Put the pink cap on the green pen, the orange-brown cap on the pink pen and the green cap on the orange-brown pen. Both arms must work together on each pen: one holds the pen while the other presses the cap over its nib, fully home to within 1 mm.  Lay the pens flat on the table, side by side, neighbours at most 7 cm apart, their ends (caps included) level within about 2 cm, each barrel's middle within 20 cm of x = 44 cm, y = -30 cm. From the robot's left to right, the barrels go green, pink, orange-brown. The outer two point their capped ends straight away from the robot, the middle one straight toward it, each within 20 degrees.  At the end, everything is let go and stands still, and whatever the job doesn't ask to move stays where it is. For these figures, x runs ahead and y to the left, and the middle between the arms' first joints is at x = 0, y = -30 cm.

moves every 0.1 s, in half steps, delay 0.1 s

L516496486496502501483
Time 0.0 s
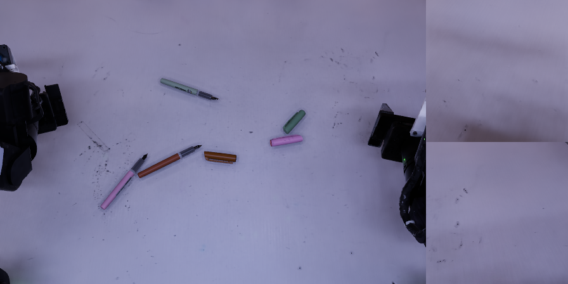C558 R585652358523531592597500476092 L418658371469549582595506532092

L530492473491504502483
L549486455480506505475
L557484441473506507483
L545494442469502506491
L539494440464502509483
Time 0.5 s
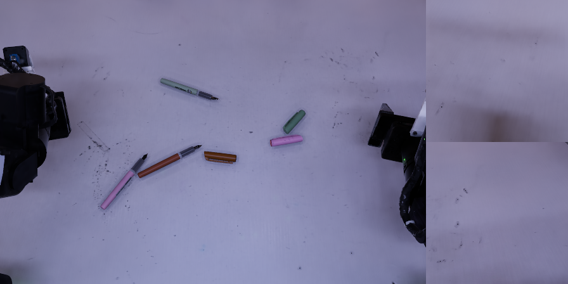C558 R585652358523531592597500476092 L427655366475554580597509524060

L538496436460504510483
L537494439462504511491
L538492436460506512483
L537494431455508513484
L526494441464506511491
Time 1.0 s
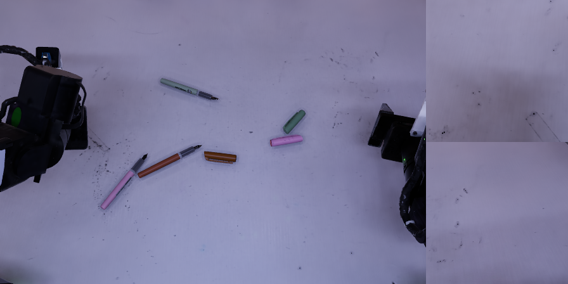C558 R585652358523531592597500476092 L439653357480569569598517512031

L524490442462508511500
L524492440458512510500
L532490442452520508500
L534494443449524505500
L525502445445526506500
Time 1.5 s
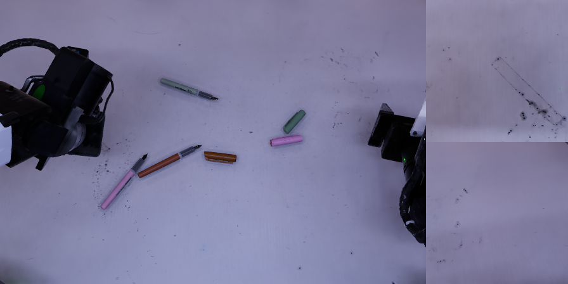C558 R585652358523531592597500476092 L447650349483582555597522497027

L523502446443532505500
L520500449445536504500
L517500453446538500500
L512500456447538498500
L508500461447538496500
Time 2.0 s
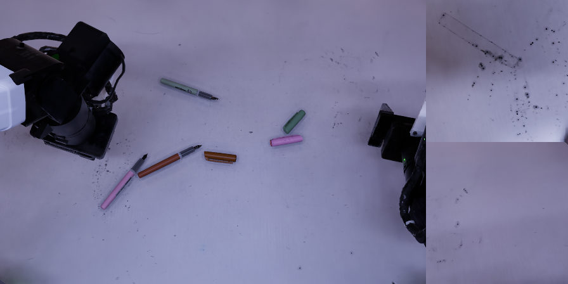C558 R585652358523531592597500476092 L452649343491595530594518473027

L510496461452536493500
L512494462455534492500
L509494465464528495500
L508494469472520495500
L506494469478516496500
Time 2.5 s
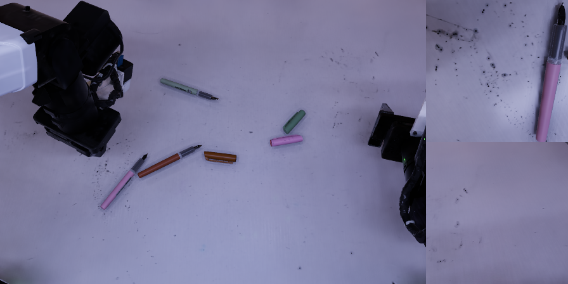C558 R585652358523531592597500476092 L455649340498600509588506452027

L505492474482510497500
L503492482488506499500
L500492485490504499500
L497492487492502500500
L497492489494502500500
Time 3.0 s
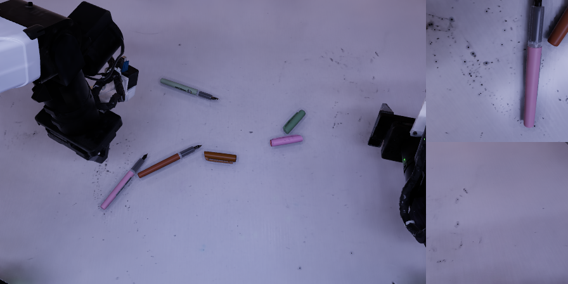C558 R585652358523531592597500476092 L456649337500600503585502448027

L498492491494502500500
L498494493
L497496495
L497500497
hold
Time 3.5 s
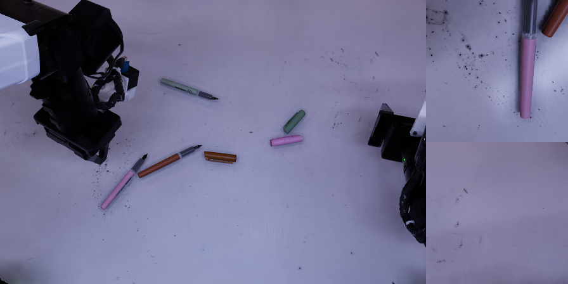C558 R585652358523531592597500476092 L456648336500600500585500447027

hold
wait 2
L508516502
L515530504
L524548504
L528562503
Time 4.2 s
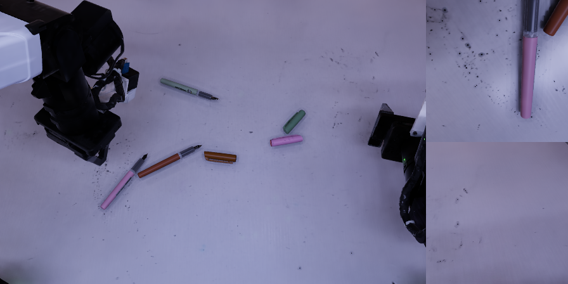C558 R585652358523531592597500476092 L456650337500600499585500447027

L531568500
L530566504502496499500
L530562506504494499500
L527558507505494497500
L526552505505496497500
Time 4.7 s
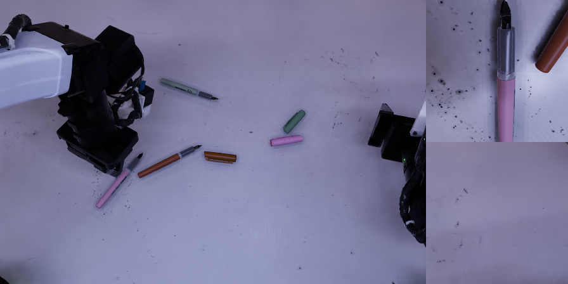C558 R585652358523531592597500476092 L460661337499600498585500447027

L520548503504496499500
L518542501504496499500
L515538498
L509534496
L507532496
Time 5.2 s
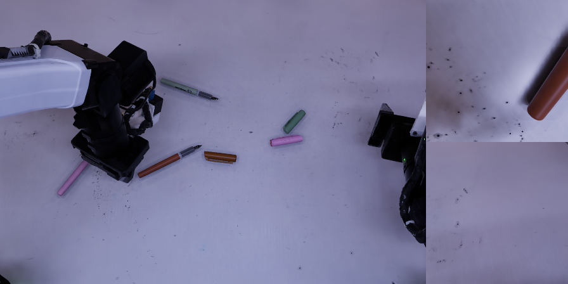C558 R585652358523531592597500476092 L463668338500600499585500448027

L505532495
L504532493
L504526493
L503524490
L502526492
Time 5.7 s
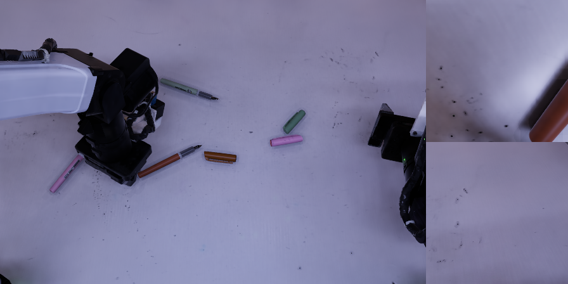C558 R585652358523531592597500476092 L464671338500600500585500448027

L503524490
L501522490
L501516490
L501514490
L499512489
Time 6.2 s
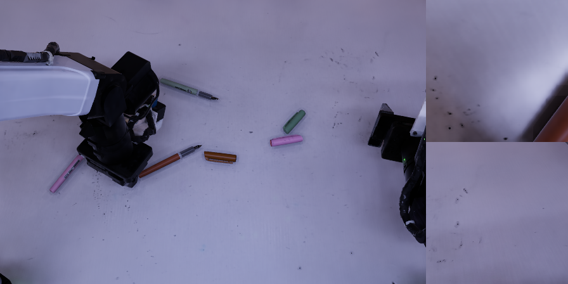C558 R585652358523531592597500476092 L464673339500600500585500448027

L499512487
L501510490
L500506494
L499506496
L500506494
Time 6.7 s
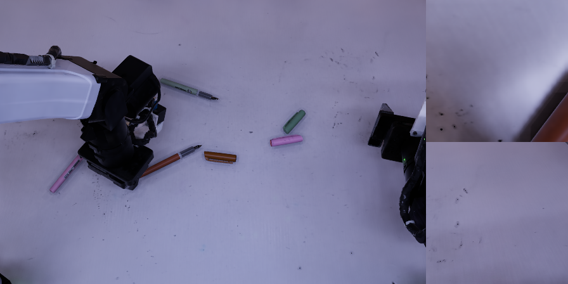C558 R585652358523531592597500476092 L464674338500600500586500449026

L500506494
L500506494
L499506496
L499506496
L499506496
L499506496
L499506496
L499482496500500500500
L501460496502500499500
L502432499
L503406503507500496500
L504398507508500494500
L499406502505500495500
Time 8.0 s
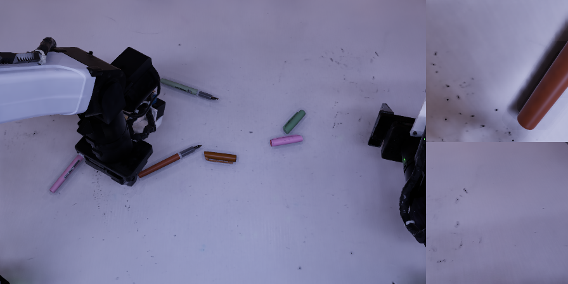C558 R585652358523531592597500476092 L465667338501600502586500449026

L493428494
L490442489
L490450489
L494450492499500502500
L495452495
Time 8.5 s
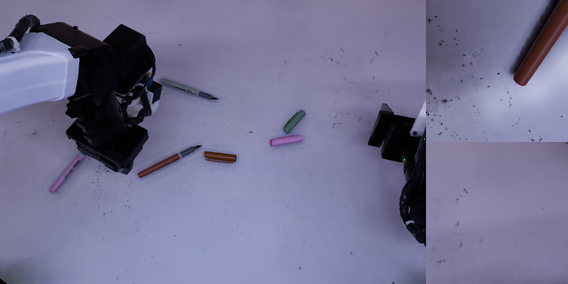C558 R585652358523531592597500476092 L464658337500600502586500449026

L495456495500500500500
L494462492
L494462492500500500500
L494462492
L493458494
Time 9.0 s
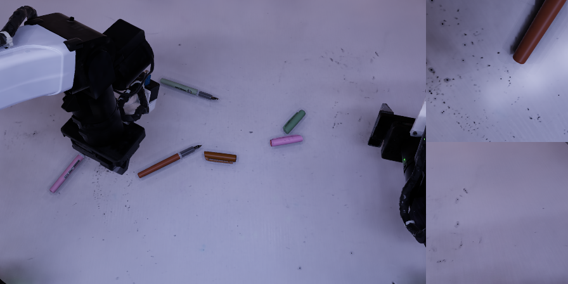C558 R585652358523531592597500476092 L463655335499600499586501449026

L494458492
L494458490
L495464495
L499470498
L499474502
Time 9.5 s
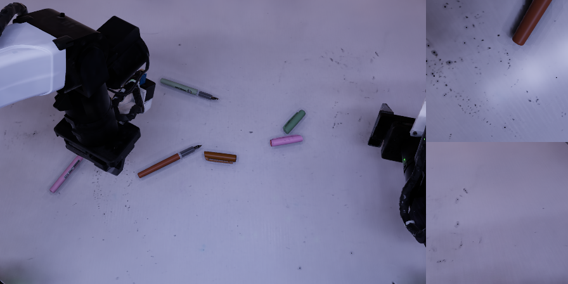C558 R585652358523531592597500476092 L462652333498600499586501449026

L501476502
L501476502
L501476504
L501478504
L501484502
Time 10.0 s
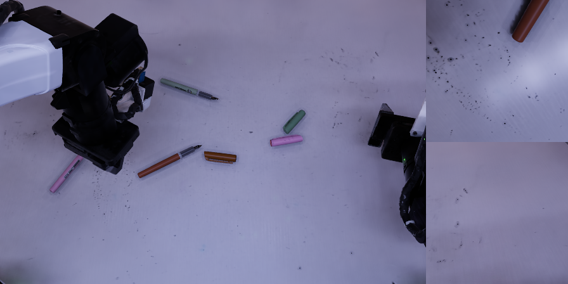C558 R585652358523531592597500476092 L462650333499600500586501449026

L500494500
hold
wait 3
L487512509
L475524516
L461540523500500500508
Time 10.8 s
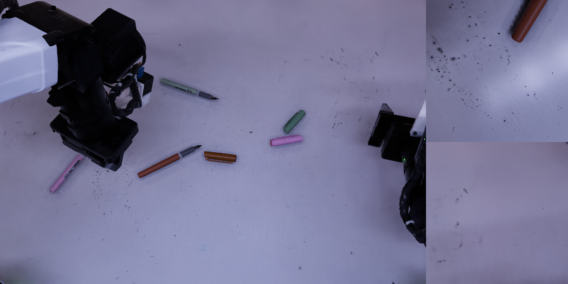C558 R585652358523531592597500476092 L461649334500600501586501449026

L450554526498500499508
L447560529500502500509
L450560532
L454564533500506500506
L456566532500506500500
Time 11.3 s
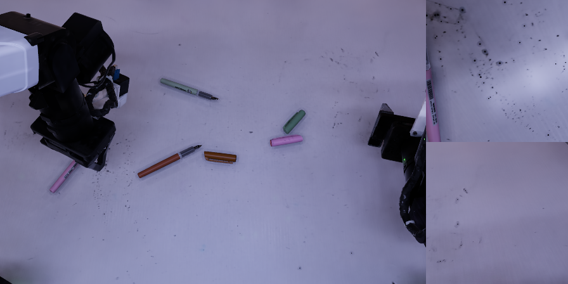C558 R585652358523531592597500476092 L452656338500600500588500452039

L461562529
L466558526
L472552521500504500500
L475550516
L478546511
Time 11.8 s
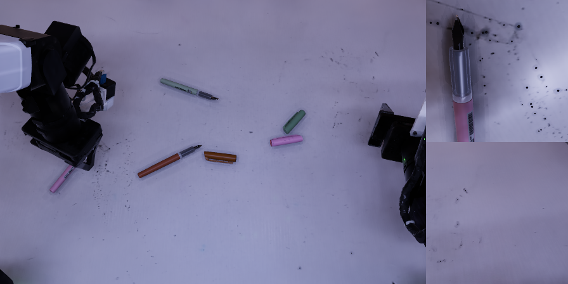C558 R585652358523531592597500476092 L445664343500600501588500452041

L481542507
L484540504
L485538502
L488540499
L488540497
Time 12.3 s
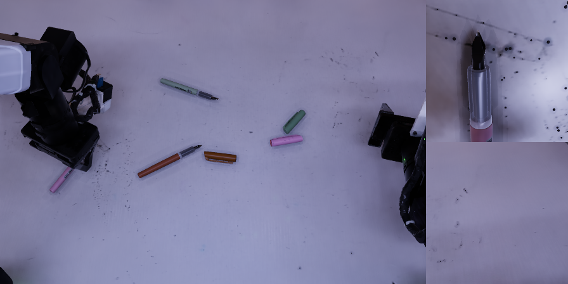C558 R585652358523531592597500476092 L443668345500600501588501452041

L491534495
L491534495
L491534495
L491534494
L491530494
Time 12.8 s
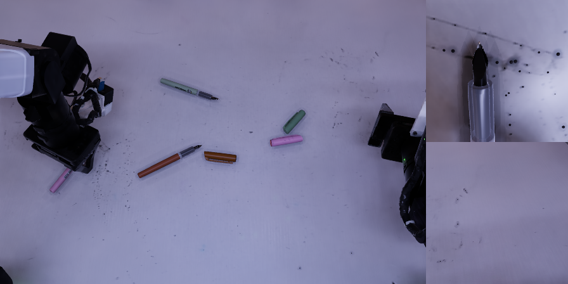C558 R585652358523531592597500476092 L443671345500600502587501451041

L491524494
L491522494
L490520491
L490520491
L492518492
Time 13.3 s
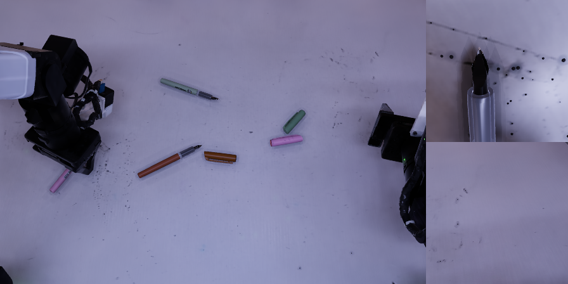C558 R585652358523531592597500476092 L442673345500600501587500451042

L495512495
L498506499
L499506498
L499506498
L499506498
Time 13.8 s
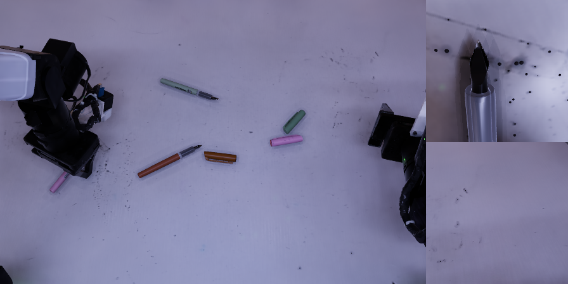C558 R585652358523531592597500476092 L442674344500600500587500451042

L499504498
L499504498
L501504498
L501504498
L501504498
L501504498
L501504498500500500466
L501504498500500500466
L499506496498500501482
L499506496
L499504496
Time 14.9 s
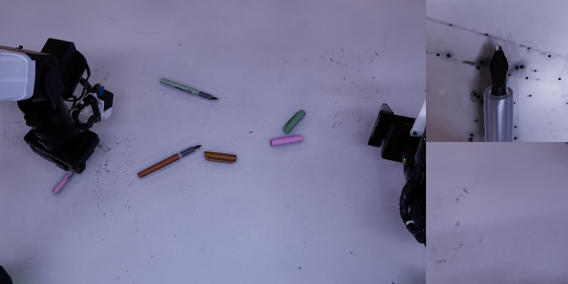C558 R585652358523531592597500476092 L442674345501600501587500451011

L499504496
R480502499491498494487 L499482496498500501504
R460504495484494490487 L499460498500500500500
R436504493474490481480 L500434500502500499500
R428504491465492474487 L501408502506500500500
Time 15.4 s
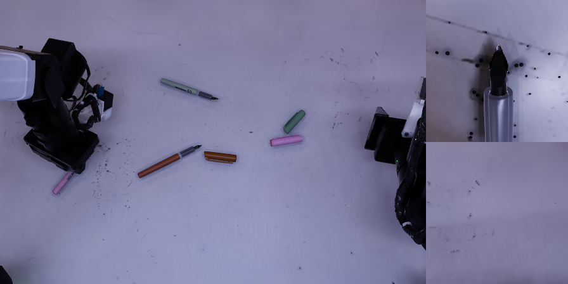C558 R580652358520534592598497480077 L442674344501600500587499451011

R455510490469498475493 L502410509509500498500
R459522483462498471487 L514406504509498498490
R459528477459498468487 L522408489505496497490
R463520482465498474493 L520422487503496497504
R457516482467494475487 L543426480506492493490
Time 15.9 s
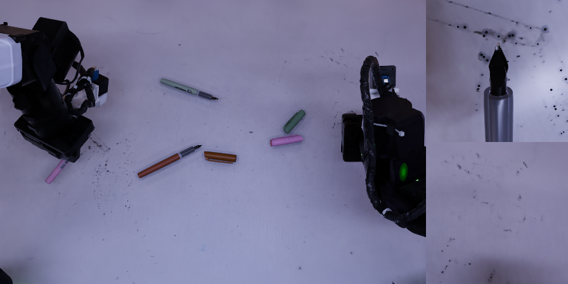C558 R565652358516547587598481492056 L443662344501600502587500451010

R456524478462494471487 L560436470505488491500
R464522480467494475493 L557446474505490491491
R453516481467490475500 L565452472507482488491
R454516479464490474500 L574456472509476482491
R463514482469492475500 L562460477509478484491
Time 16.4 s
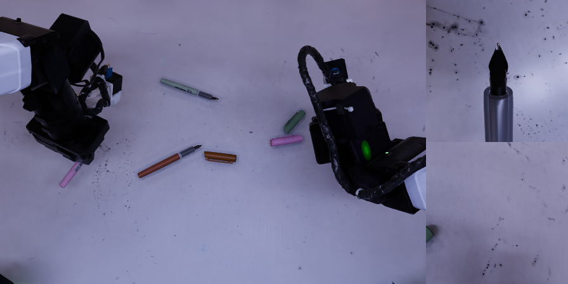C558 R553653356515560579595469506043 L451657340503600503589499454010

R454512479469488477500 L570468471508472479491
R455516476465486474500 L575476468507466475491
R462516480471488478500 L563478473508470477491
R452512479471484478500 L575476475510466472491
R448514476466480479500 L580476478511460468491
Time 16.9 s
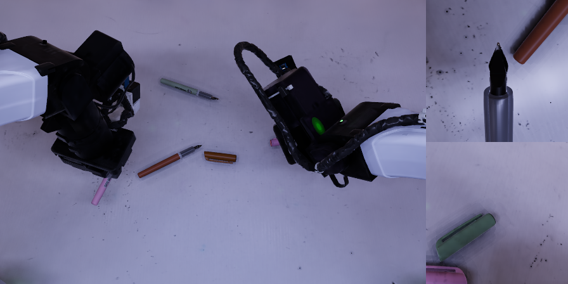C558 R541654355514570570589460522043 L463656333510599506593493465010

R454514479470482482500 L569476483510466472491
R446512477465478482500 L578474479509462465491
R443516472463472478500 L586474481508456461491
R455514476468476481500 L570472486509464467491
R453516473466472481500 L574470487506462462491
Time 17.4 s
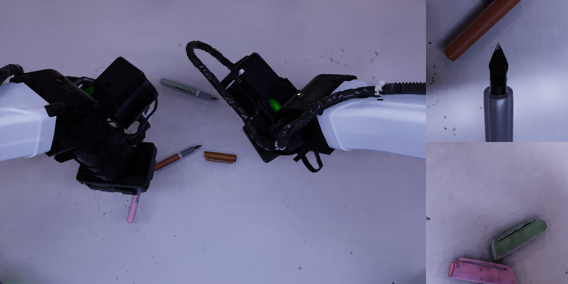C558 R528654354512580559582458540043 L475658326521597512597481483010

R459516468462468480500 L575468491507458458491
R451514473458462478500 L573472489506454454491
R452514471456458480500 L576470487505452452491
R465516468454454479500 L567466497503450449491
R473516468454452479500 L564462502504450447491
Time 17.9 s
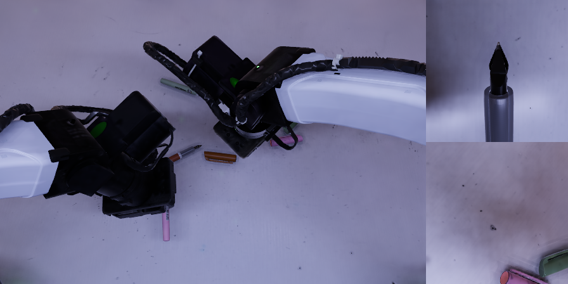C558 R517655353508589546569462562043 L485660321534592517593464505010

R480516466453450481500 L558458507504454447491
R486516467453450483500 L555456511503456449491
R490514468452450487500 L551456511502462453491
R494514469453450490500 L549456511503466457491
R496514470455450492500 L545456510504472462491
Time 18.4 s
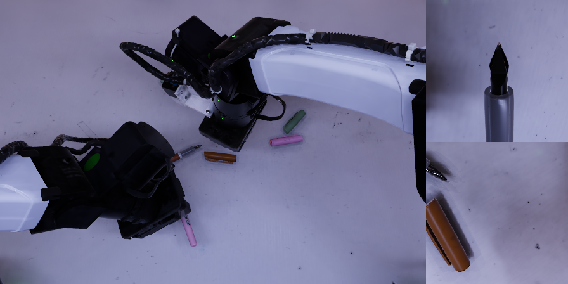C558 R510655351502596527546475585043 L491661319548584525580446527010

R495512465456450493500 L543454509505478466491
R499512467462460494500 L537454510506484470491
R499512467466466495500 L535454509507488475491
R499510467468470496500 L534458505506490479491
R501508471472476495500 L532460504507492483491
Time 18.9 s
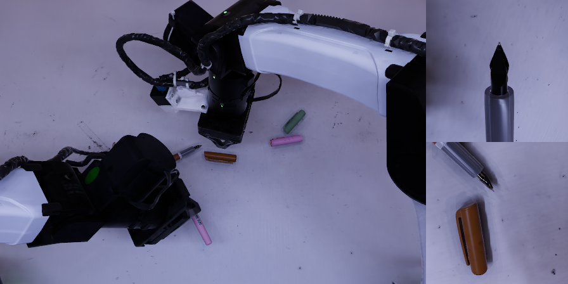C558 R507656351498599511524490597043 L495660318554579530570438536010

R507508475479484494500 L526462505506494485491
R513508474483490493500 L521466508507496488491
R513508476485494494500 L518468509507496489491
R511508480487496494500 L516468509507496489491
R511508482487498494500 L517470507505498489491
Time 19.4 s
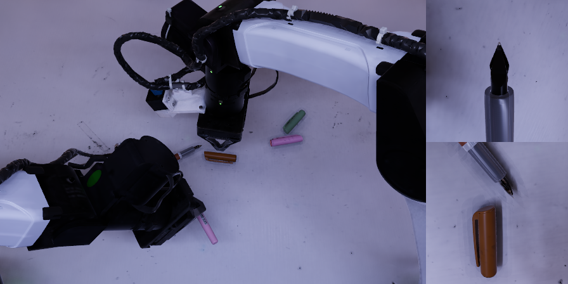C558 R506656349498600505517495598043 L496659318556577531568436537010

R510508484489498495500 L515470506505498491491
R507504489492500498500 L512472507505498491491
R504502493 L511476505504500493491
L511482505503500495491
L507488504
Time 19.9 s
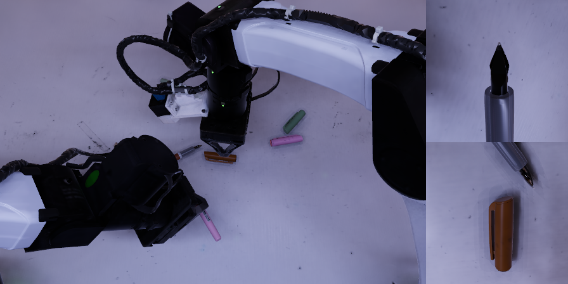C558 R507657347500600500516500599043 L497657319558575533565434537010

L504494501
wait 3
R497516503
R495532505
R490548506501498498500
R491560504
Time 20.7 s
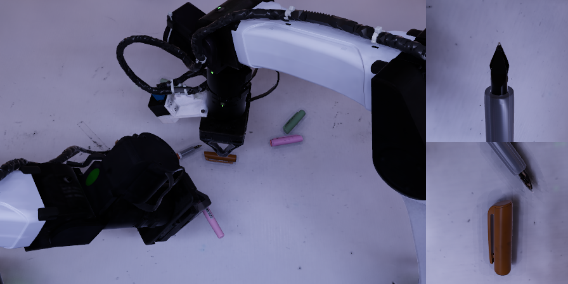C558 R507658348499600500516500599043 L498656319559574534564432536010

R491558504
R493550504
R492540506
R494536507
R495534503
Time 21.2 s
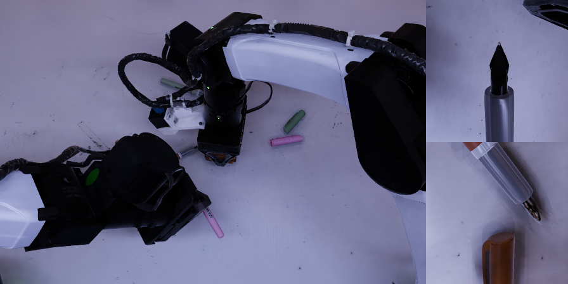C558 R506667348500600499516501599043 L498656319559574534564432536010

R497532503
R498524501
R500524500
R500526500
R501524498
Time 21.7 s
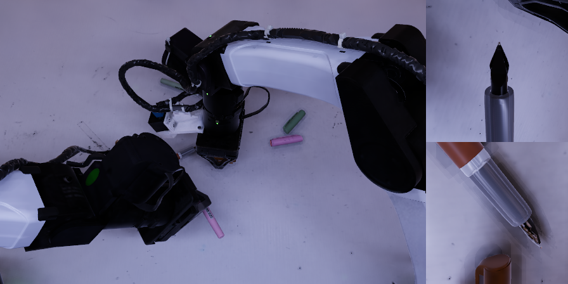C558 R505670349500600500516500599043 L498656319559574534564432536010

R501526498
R501526498
R502524499
R501520498
R502514499
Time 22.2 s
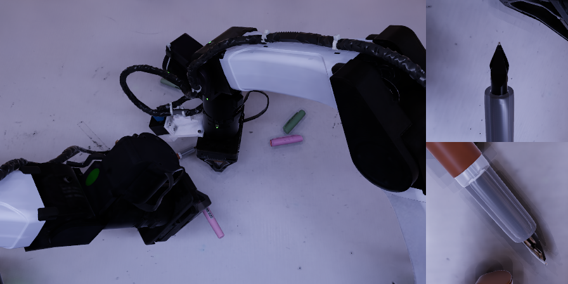C558 R505673349500600500516500599043 L498656319559574534564432536010

R502512499
R503512497
R503512497
R503510497
R501506498
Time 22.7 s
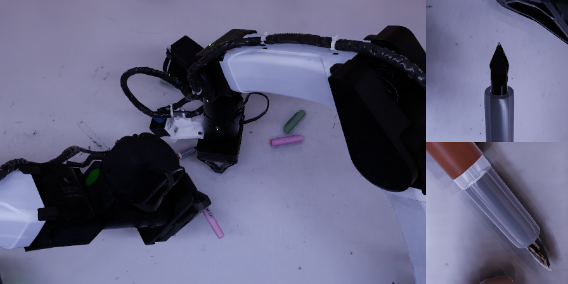C558 R505674349500600500516500599043 L498656319559574534565433536010

R501506498
R500506500
R500506500
R501506498
R500506500
R500506500
R500506500
R500506500
R501506498
R501504498
R501502498
R501502498500498500466
R501502498500498500466
R501502498500498500482
R503502497500500500494
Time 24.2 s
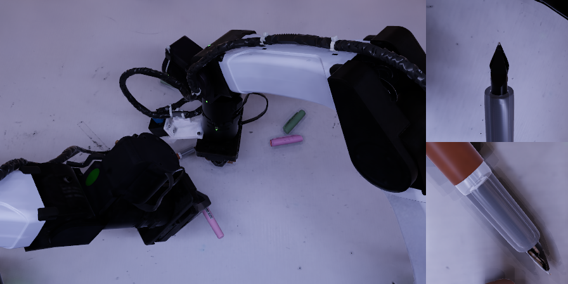C558 R505674349499600500515500599016 L498656319558574533565433536010

R503502497500500500494
R503502497500500500493
R502478499 L506500502
R502454499501500502490 L510500503
R500424500 L514500502
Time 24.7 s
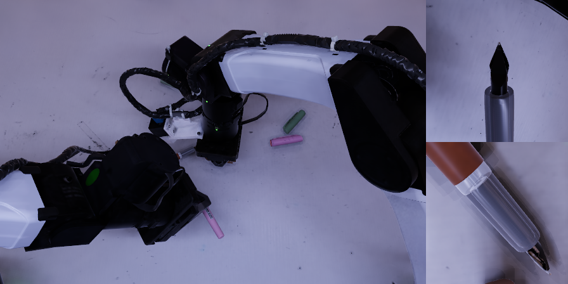C558 R505674349499600500515500599017 L498655319559574533564432536010

R500396500505500505490 L516502502
R497398503507500506490 L510506503
R495394503505504512490 L512506503
R498392501502510515490 L511504505
R495396503496524522490 L515504504
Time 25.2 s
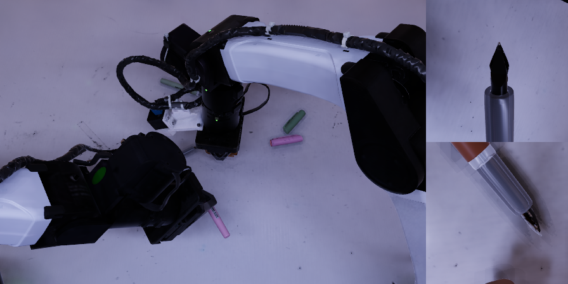C558 R505667348500600499515501599017 L501655319559574533565432536010

R493400504490534530490 L517502505
R489412503484542535490 L517504505
R489420503480546538490 L517504505
R483426502478548537490 L519504507
R479428501477548539490 L519502507
